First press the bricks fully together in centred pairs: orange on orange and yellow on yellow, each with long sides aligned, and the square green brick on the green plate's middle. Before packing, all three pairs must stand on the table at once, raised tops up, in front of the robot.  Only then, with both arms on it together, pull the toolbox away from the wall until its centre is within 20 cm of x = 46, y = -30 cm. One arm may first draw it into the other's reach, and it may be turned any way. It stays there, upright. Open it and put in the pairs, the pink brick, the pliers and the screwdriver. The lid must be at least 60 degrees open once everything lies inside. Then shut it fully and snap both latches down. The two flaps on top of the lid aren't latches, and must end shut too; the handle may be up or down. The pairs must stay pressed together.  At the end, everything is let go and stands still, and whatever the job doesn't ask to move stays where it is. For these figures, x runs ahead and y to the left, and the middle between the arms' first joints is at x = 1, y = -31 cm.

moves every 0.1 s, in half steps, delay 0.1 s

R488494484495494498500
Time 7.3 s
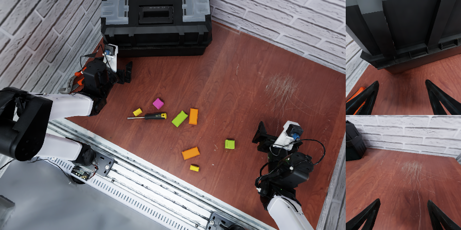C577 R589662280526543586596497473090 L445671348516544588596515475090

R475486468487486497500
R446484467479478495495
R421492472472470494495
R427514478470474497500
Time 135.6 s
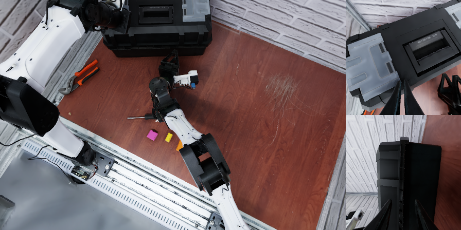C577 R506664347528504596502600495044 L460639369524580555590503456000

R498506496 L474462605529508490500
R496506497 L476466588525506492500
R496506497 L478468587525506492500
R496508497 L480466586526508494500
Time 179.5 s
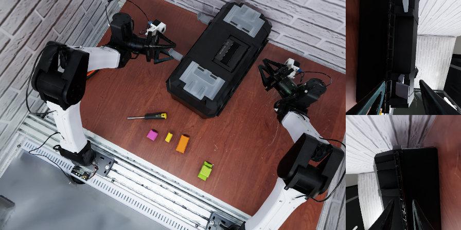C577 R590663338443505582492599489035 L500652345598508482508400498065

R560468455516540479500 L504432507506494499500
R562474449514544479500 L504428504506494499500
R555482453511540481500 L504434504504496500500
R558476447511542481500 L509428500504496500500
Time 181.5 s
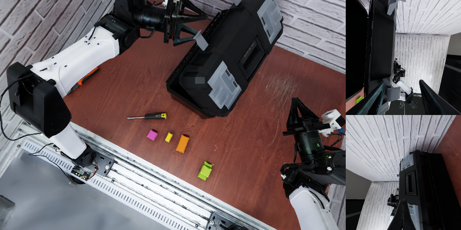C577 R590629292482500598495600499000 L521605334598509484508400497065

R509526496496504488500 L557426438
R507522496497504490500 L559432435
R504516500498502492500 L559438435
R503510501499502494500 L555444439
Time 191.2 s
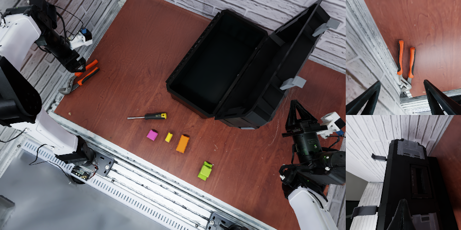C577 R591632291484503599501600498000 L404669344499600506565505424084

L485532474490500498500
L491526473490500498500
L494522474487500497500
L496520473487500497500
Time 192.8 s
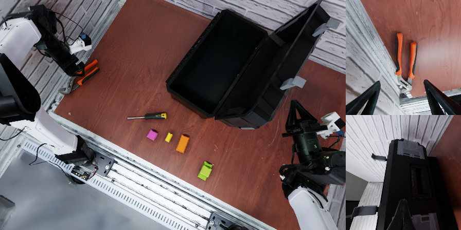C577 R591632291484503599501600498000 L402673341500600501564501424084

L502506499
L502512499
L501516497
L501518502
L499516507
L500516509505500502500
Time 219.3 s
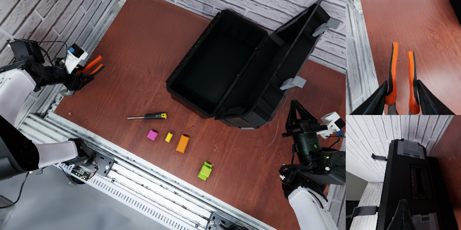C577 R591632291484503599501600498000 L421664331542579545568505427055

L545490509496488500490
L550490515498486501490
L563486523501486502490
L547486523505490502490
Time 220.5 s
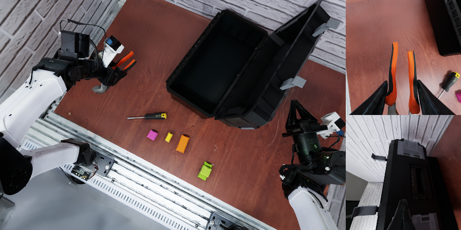C577 R591632291484503599501600498000 L454658332543580543570501428055

L551484544512486501490
L553486545510484502490
L569480549513486503490
L558478545513488500490
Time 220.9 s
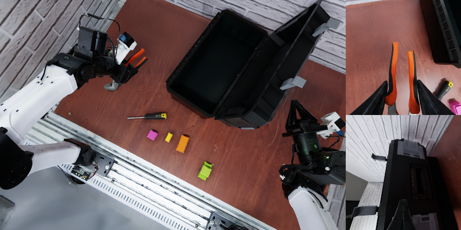C577 R591632291484503599501600498000 L465656334542580543571501429055

L557478548513486500490
L560480549513486500490
L574480550514486502490
L559484542513488500490
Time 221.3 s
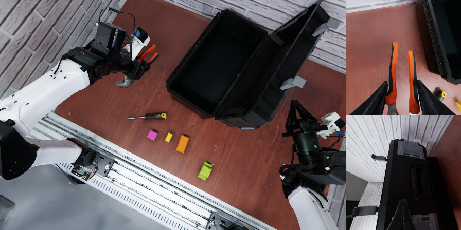C577 R591632291484503599501600498000 L476654336541580544571502430055

L559484542513488500490
L562484545513486500490
L578482549513486500490
L560486540511488499490
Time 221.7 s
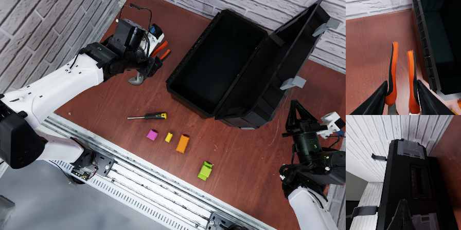C577 R591632291484503599501600498000 L487652338541579546572503431055

L561488537511488499490
L561492537512486501490
L577492542512486501490
L558494536512488501490
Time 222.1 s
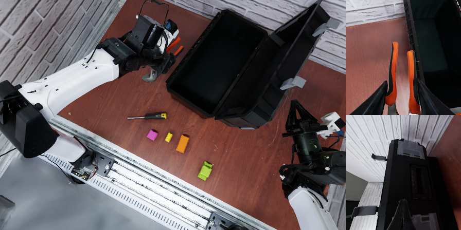C577 R591632291484503599501600498000 L499650340541578548573503432055

L561496532511488499490
L562496534512486501490
L578496540512486501490
L560498535512486501490
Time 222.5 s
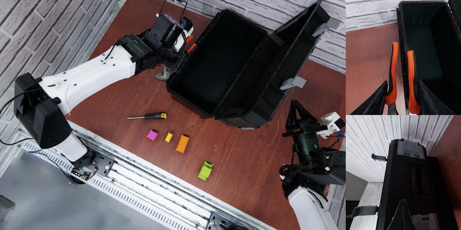C577 R591632291484503599501600498000 L510649341542577549574503432055

L560502531512488501490
L560504531512486501490
L577502538513486500490
L561504532513486498490
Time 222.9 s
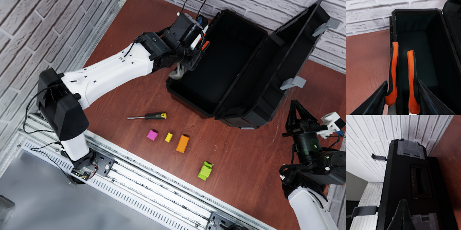C577 R591632291484503599501600498000 L522649343542575550575503433055

L561508528513486498490
L562510530513486498490
L579508537516484496490
L562510530514486497490
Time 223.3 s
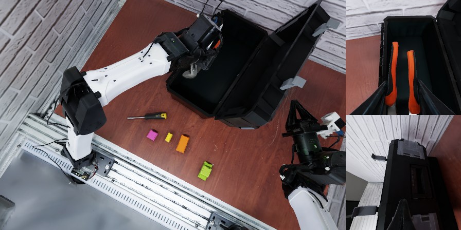C577 R591632291484503599501600498000 L533649344543574552576502435055

L560520526515486499490
L560526526515486499490
L575530534518484496490
L555528531516486496490
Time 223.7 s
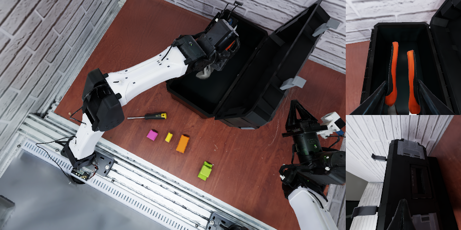C577 R591632291484503599501600498000 L545652344544571555577503436055

L543546528516486496490
L535558530516486496490
L544568539521486492490
L537554538521488492490
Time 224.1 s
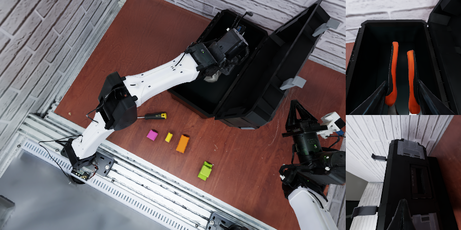C577 R591632291484503599501600498000 L551661344543571557577504437055

L529556537521488492490
L522552536520488490490
L518558536522488489490
L512566534518490491490
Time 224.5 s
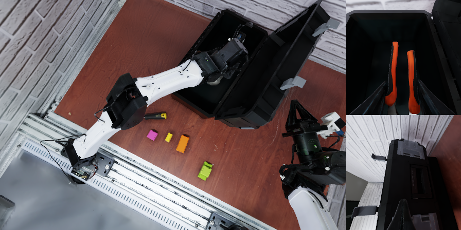C577 R591632291484503599501600498000 L554668345544568559578504437055

L508568530515490495490
L508554530515490495490
L508540530515490495490
L507532528515490495490
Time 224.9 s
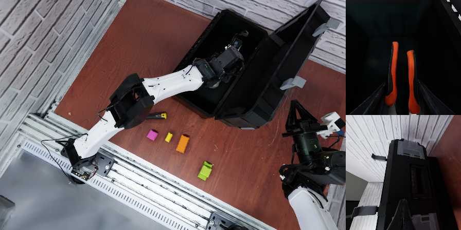C577 R591632291484503599501600498000 L555677345544567560578504438055

L503530525515490495490
L501532524514490497490
L498536523514490497490
L498536523513492498490
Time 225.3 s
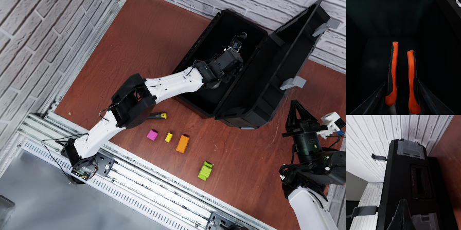C577 R591632291484503599501600498000 L556679346545566560578504438055

L497536521513492498490
L497532521513492498490
L497532521513492498490
L497530521511492499490
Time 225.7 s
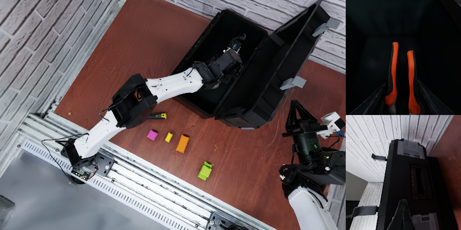C577 R591632291484503599501600498000 L556680346545565561578503438055

L497530521512492501490
L497530521512492501490
L497530521512492501490
L496526520511492499490
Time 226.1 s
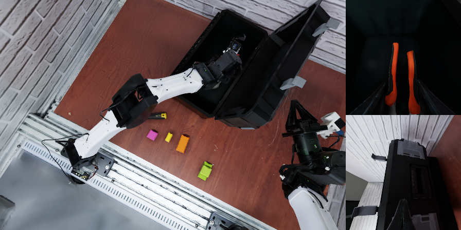C577 R591632291484503599501600498000 L556681346545564562579504439056

L495520518509492500490
L494514514505494502490
L496508506
L496504504
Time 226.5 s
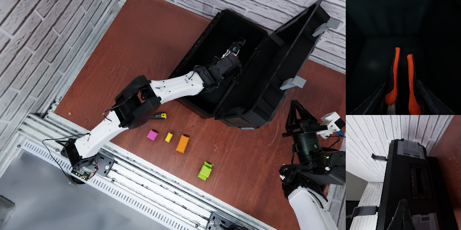C577 R591632291484503599501600498000 L557683347544561566580506441055

L495506503
L494506501
L496506500
L496506500
L496504500
L496504500
L496502500
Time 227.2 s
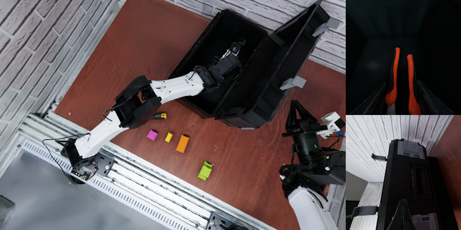C577 R591632291484503599501600498000 L557683347544561566580506441055

L496500500
L496500500498500501514
L496500500498500501513
L496500500498500501512
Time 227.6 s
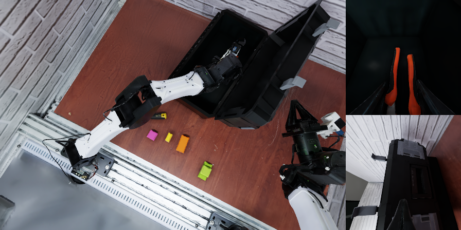C577 R591632291484503599501600498000 L556683348543561566581506441067

hold
L500494496
L503492496
L501472493500512500500
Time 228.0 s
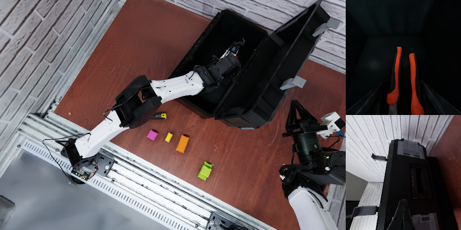C577 R591632291484503599501600498000 L556684348543562566581507441067

L499452489498522501500
L492408484498534501500
L487366478496544502500
L475330472497542499500
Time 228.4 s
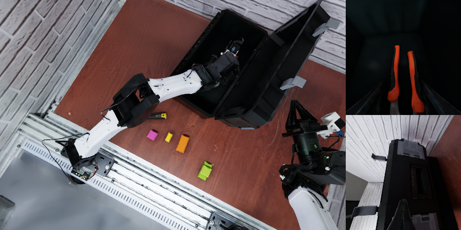C577 R591632291484503599501600498000 L554681346547566559573508432067

L483352479499532494500
L473360469500528496500
L458404456497526499500
L438434443495526503500
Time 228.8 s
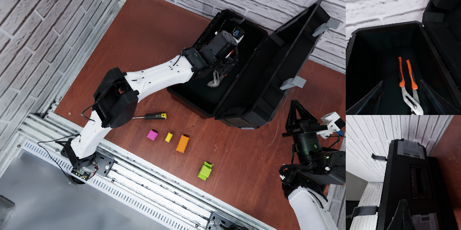C577 R591632291484503599501600498000 L550660345555564553565508424067

L430434443496524500500
L455434462500518496500
L457434463503516492500
L452444457502518490500
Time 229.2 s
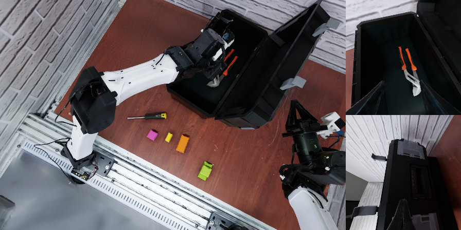C577 R591632291484503599501600498000 L539656339556568547559508419067

L435456445501520493500
L456448461503516487500
L463440465505516484500
L460442460507518483500
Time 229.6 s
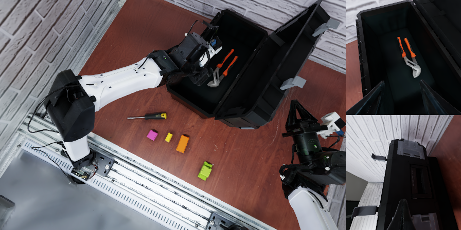C577 R591632291484503599501600498000 L528656333557571542554507416067

L443450448506520486500
L461450461506518486500
L464448464505518484496
L460452460505520484500
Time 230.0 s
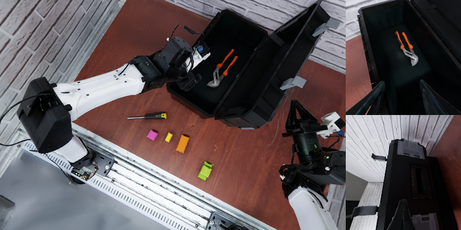C577 R591632291484503599501600498000 L519654327560570539548507413066

L442462446505520487500
L458460456505518487500
L463460456506520486494
L459468453505522487494
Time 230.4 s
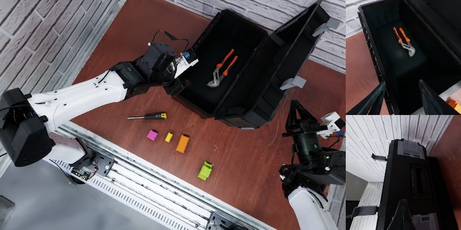C577 R591632291484503599501600498000 L509653320563569535543506410062

L440480443504524489500
L458474456504520489500
L459476453503522487494
L455486449502524490494
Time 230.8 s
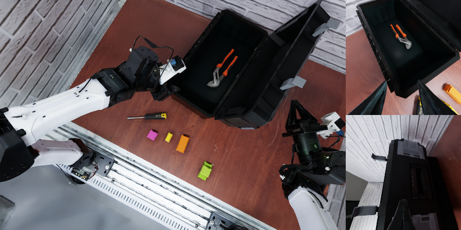C577 R591632291484503599501600498000 L500653315566568531537506407056

L438500437500526491500
L456492448500522491500
L460496446500524491495
L457504441501528493495
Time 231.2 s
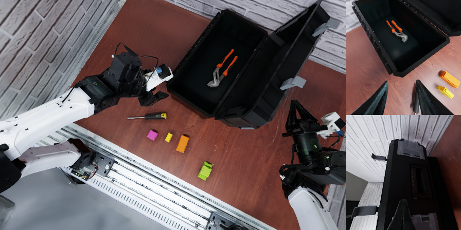C577 R591632291484503599501600498000 L491654309569568526530506405051

L441518431499528494500
L458510443499524494500
L464512442499526494500
L467518443499526494500
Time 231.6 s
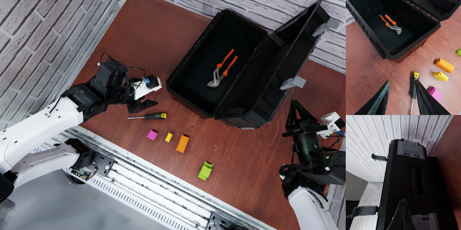C577 R591632291484503599501600498000 L482658302570568520522506403049

L458528438497526495500
L463524443497524495500
L479520453498520492500
L489520461500518491500
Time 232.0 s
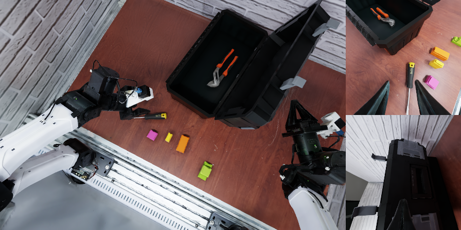C577 R591632291484503599501600498000 L475664296570569515515505401049

L495518467500516491500
L500510478502512490500
L504502485503510487500
L505500487503510487500
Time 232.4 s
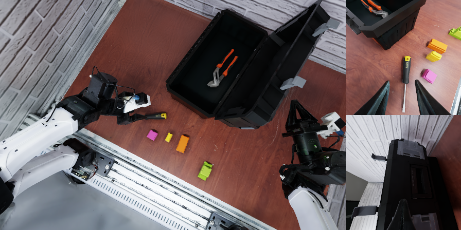C577 R591632291484503599501600498000 L472669293570570511512504401049

L505502487501508488500
L506502486502510490500
L505504484502508490500
L506500486500508491500
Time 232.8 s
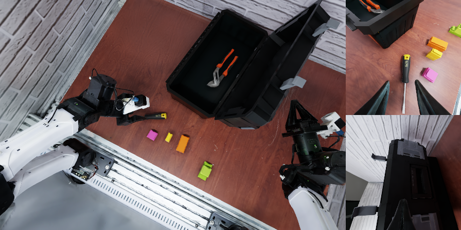C577 R591632291484503599501600498000 L472671293571570511510505401049

L507496488499506489500
L509490491499506489500
L509490491499506489500
L508492489500506491500
